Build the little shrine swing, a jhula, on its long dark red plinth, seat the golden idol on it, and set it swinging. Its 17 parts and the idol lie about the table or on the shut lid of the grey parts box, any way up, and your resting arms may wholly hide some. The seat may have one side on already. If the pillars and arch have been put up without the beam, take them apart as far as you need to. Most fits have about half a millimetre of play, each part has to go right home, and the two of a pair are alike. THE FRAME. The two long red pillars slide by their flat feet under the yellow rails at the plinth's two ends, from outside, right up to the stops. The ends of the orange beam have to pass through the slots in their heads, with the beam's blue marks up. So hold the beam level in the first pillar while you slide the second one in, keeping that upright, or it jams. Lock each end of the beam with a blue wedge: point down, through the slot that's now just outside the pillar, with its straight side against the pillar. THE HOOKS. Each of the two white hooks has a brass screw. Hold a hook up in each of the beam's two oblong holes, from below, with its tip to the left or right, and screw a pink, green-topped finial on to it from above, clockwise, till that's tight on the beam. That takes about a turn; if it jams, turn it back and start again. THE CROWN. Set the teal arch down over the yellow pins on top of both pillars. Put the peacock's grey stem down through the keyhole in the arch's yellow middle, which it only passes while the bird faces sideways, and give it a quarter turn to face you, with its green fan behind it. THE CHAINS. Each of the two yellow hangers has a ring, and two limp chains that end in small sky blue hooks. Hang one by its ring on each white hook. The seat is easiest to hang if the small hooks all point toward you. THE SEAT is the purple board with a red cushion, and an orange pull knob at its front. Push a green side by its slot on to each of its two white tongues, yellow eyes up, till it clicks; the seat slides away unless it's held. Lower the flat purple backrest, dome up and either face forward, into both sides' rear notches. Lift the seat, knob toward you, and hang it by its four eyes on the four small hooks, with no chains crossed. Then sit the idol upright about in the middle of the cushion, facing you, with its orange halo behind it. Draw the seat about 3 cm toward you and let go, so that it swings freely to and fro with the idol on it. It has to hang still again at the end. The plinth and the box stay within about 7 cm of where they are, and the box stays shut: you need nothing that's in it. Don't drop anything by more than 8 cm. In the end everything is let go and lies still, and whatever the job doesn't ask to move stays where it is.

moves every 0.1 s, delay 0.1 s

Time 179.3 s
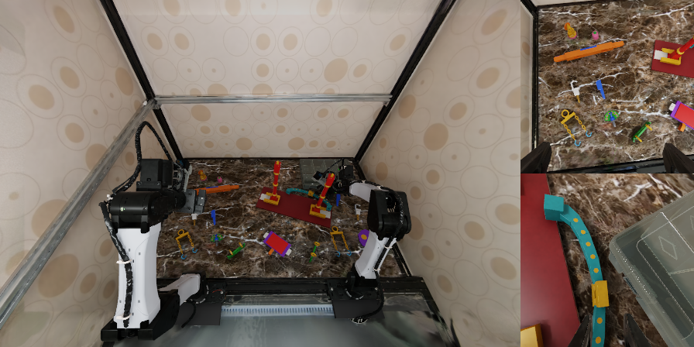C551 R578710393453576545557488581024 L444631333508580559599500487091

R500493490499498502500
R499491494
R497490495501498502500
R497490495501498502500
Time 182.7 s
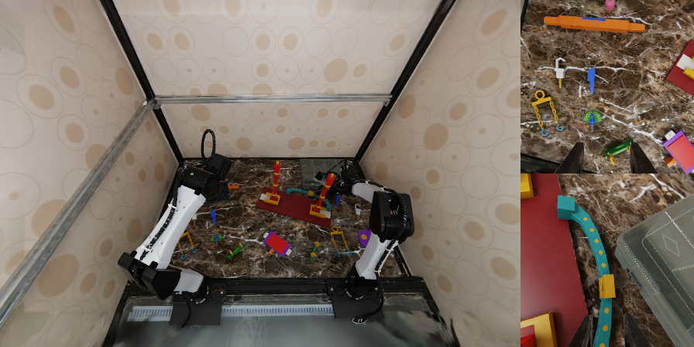C551 R578708391450575544556489582024 L462661351484590540596504529026

L535551508514467511481
L533546500519472511485
L530542496522476510500
L527536491525480509500
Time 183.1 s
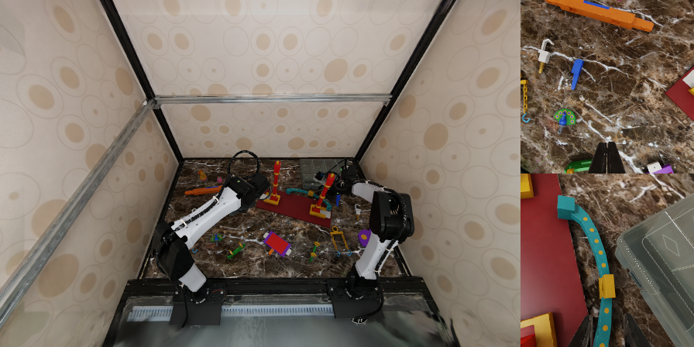C551 R578708391450575544556489582024 L478678350467584544586508550000

L525532488526484508500
L521528490525488509500
L517524493524491509500
L512516508522493509500
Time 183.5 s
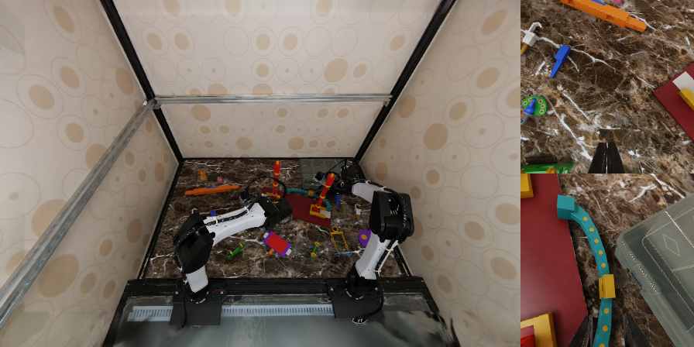C551 R578708391450575544556489582024 L490690347459572556581499559000

L509509520520494510500
L506506528517495512500
L507505531516497513500
L504508530514498514500
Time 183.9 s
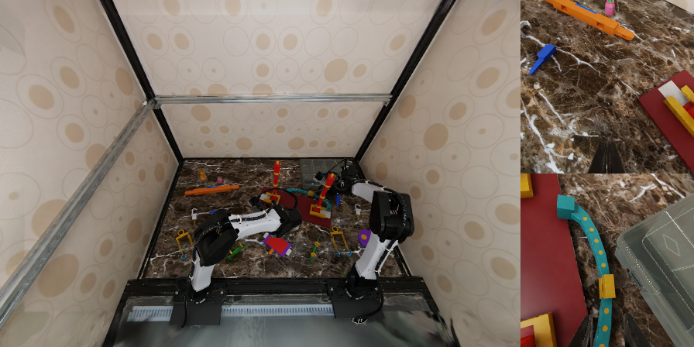C551 R578708391450575544556489582024 L497697354453559565578492563000

L501511528513498515500
L501513527513499516500
L502514527513499516500
L501515525513500516500
